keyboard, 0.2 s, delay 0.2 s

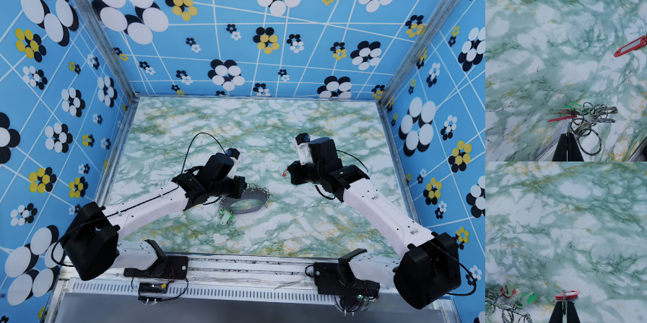R 154 765 409, -42 75 51, 90 27 33, 3. L -3 793 363, 59 73 34, 80 -47 -38, 2. Camera 918, -1 87 50, 100 1 0

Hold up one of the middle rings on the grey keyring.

R> a13 w4 k5 j4 x3 L> x2
